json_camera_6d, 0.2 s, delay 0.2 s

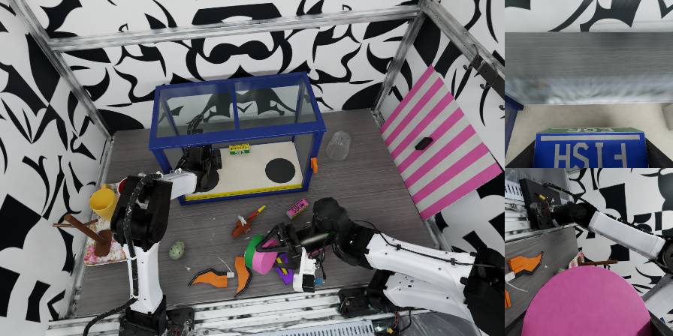R 32 215 684, -93 35 3, -27 -63 -73, 86. L -175 -47 1035, -5 -34 94, 100 -9 2, 76. Camera 889, -3 -56 -83
{"right": {"position": [0.032, 0.215, 0.684], "rotation": [0.238, 0.690, -0.684, -0.265, -0.631, -0.729], "gripper": 0.086}, "left": {"position": [-0.175, -0.047, 1.035], "rotation": [-0.081, -0.936, -0.342, 0.995, -0.094, 0.023], "gripper": 0.076}}

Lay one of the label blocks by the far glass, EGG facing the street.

{"right": {"position": [0.033, 0.215, 0.684], "rotation": [0.239, 0.690, -0.684, -0.265, -0.631, -0.729], "gripper": 0.045}, "left": {"position": [-0.178, -0.044, 1.038], "rotation": [-0.086, -0.937, -0.340, 0.994, -0.103, 0.032], "gripper": 0.035}}
